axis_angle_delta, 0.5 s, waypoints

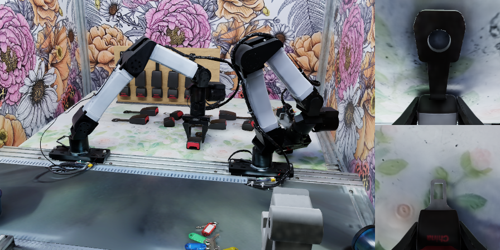R 137 -386 27, 53 27 -80, 45 -89 0, 51. L 185 -70 17, -23 0 -97, -1 -100 0, 47. Camera -1079 -254 595, 91 16 -38, 17 -99 0

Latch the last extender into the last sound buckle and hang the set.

right position: 4.3 8.5 8.1; rotation: -0.55 0.77 0.31 20.0; gripper: 1.1
left position: 2.9 5.4 10.8; rotation: 0.11 -0.54 0.83 20.4; gripper: 0.2
